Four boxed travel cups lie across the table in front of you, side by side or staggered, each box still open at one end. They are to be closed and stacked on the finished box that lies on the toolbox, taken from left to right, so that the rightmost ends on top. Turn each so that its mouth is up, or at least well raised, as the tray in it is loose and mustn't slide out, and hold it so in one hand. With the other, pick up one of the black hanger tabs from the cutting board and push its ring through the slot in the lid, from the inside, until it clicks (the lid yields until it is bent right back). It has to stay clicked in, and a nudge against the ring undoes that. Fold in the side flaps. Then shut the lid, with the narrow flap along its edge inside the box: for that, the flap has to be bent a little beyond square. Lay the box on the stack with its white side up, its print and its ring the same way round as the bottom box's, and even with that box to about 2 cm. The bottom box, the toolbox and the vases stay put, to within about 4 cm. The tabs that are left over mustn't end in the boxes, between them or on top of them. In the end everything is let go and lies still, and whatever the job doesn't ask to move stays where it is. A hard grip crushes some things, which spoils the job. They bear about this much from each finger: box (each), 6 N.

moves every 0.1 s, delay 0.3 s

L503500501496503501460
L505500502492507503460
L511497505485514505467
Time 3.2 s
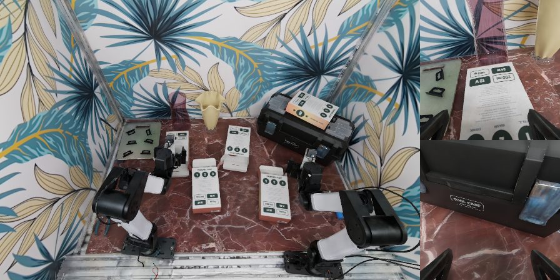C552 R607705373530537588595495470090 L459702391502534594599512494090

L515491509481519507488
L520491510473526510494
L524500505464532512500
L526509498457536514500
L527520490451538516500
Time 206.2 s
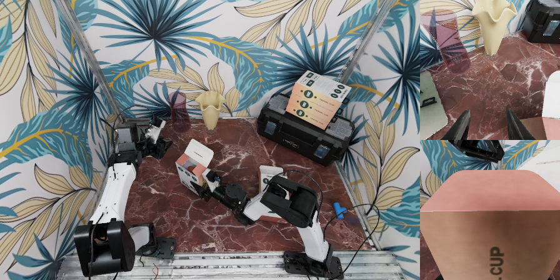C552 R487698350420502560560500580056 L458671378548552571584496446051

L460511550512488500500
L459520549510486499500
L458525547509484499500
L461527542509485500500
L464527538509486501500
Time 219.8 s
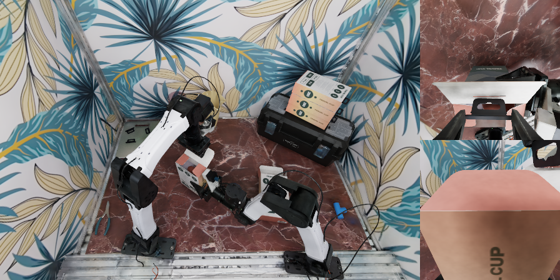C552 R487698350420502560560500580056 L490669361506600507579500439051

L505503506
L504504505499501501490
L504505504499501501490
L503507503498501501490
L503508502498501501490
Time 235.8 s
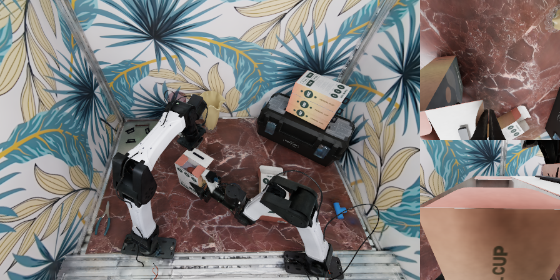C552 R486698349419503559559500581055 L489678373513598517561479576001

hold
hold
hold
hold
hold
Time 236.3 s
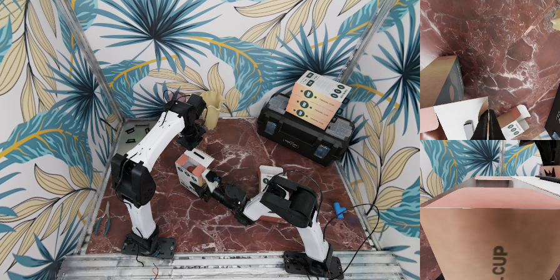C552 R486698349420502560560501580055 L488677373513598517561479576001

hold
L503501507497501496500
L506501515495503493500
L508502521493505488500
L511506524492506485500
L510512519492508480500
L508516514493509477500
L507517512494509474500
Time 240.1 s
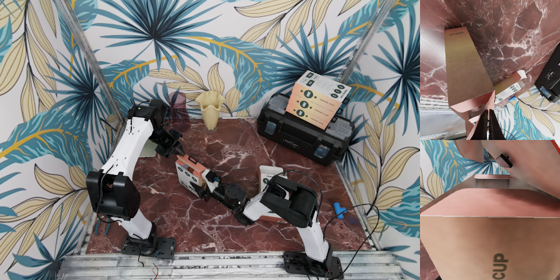C552 R486698349420502560560500580055 L477673360548588502559466573001

L498509498500499505500
L499509499501500503500
L500509501
L501508502
L501508502
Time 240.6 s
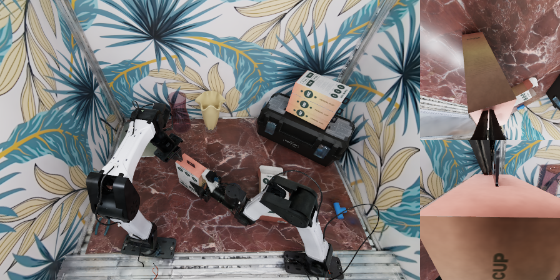C552 R486698349420502559559500580055 L474677357540592499562474574001

L501508501
L502508501
L502508501
L502508501
L502507501
L502507501
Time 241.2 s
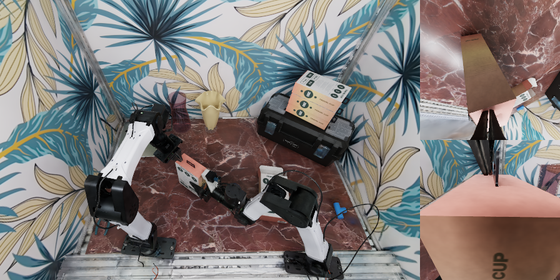C552 R486698349420502559559500580055 L474677357540592501562472573001

L502507501
L502507501
L502507501
L502507501
L502507501
L496496500501498501500
L490486499504497502500
L485479499508499503500
L482472498510502504500
R503499504495500502500 L482472501514510505500
R506497509490500505500 L483476504516519506500
R510493516482500510500 L483482503517527508500
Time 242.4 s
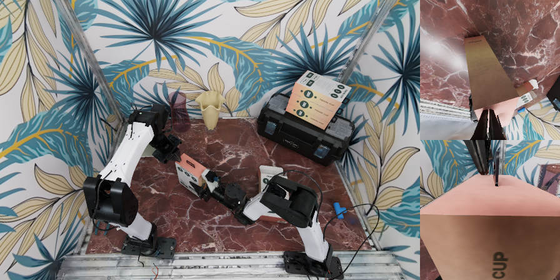C552 R486698349420502559559500580055 L472676356537593503562473573001

R514491523475500514500 L482484504519532510500
R516488527471500516500 L482483505521535511500
R515485529469500518500 L481481506522537511500
R513483529468501519500 L481480507522538511500
R511481529468501520500 L481480507522538512500
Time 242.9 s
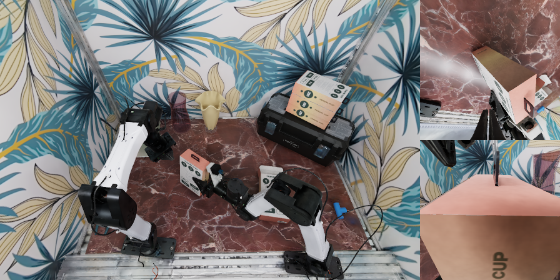C552 R490697354420505560559519578055 L466672356530595508580470552001

R510479528468502520500 L482480507522538512500
R509477527469502520500 L483480507522537511500
R507471522472502519500 L485482507519531509500
R505465519475502519500 L488484508517526508500
R502447507478502520500 L493487508513518505500
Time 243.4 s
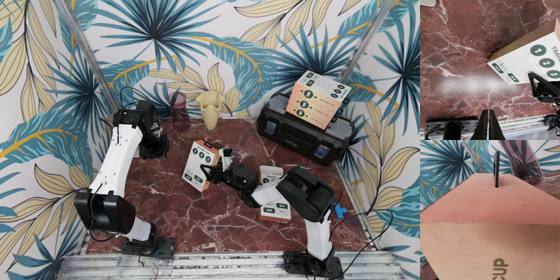C552 R497698365422516560556561557055 L460669356523596515597476507001

R501430499481503522500 L496489508510511503500
R501415491483503523500 L498490508508506501500
R502408489484504523500 L499490508508503500500
R507411491486506521500 L499490508507502499500
R511418492487507519500 L499490508507501499500
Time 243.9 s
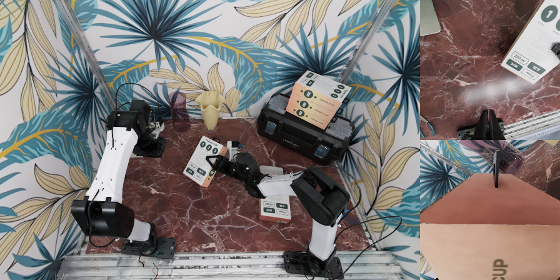C552 R502693369423526558547585524055 L456667355519596519597484481001

R520426498491511516500 L500491507506501499500
R528430504493514514500 L501492505505501499500
R541431515499519512500 L501494504503501499500
R550430522503523511500 L501495503
R559430529507527509500 L501497502
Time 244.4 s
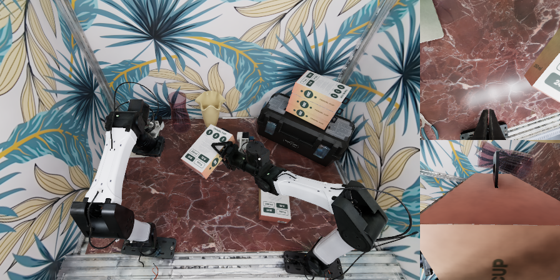C552 R507669365424523561530595501055 L455666357519596523597486479001

R562429530509528508500
R563428529511528507500
R564427528512528507500
R565427527512528507500
R565426525512528506500
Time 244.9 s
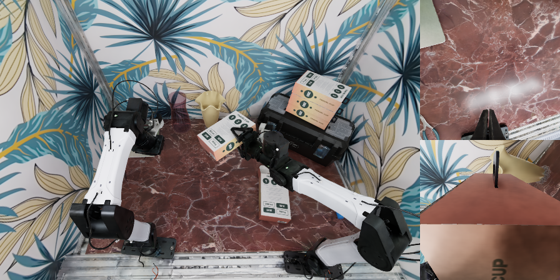C552 R526655373443522579522597490055 L456664357520595525596486477001

R566426524512528506500
R567425522513528506500
R567427521513528505500
R567431521512528505500
R565436522510527504500
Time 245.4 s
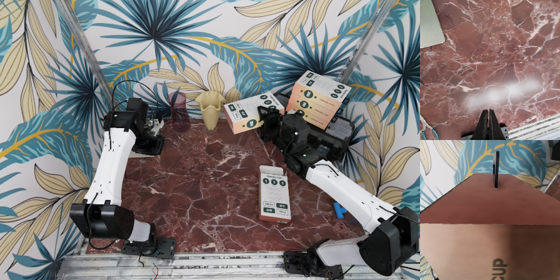C552 R550639385472516595516598488055 L456664357520595525596486477001

R565442523509527504500
R564446522508527504500
R564447520507528504500
R562455518505527504500
R560462516503526504500
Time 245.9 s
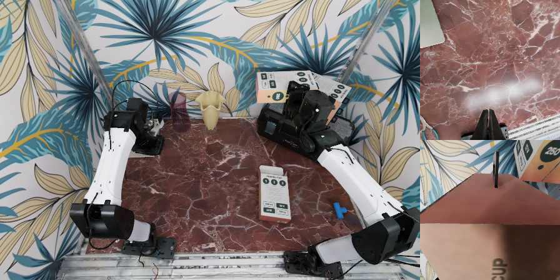C552 R575620396506508600509599492055 L456664357520595525596486477001

R558475515500525505500
R555484515498524506500
R553493514496523507500
R552498513494523508500
R544503510495519507500
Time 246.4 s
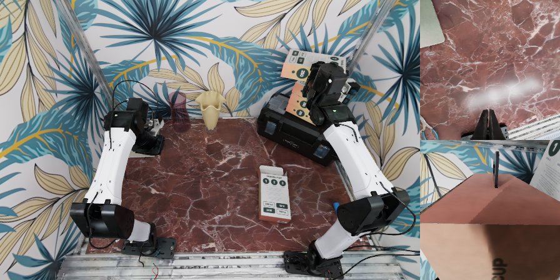C552 R597609406537509593501600490055 L456665358520595525596486477001

R537508508496515505500
R526516505497510503500
R520515506499506501500
R512504503502504500500
R508494501505503499500
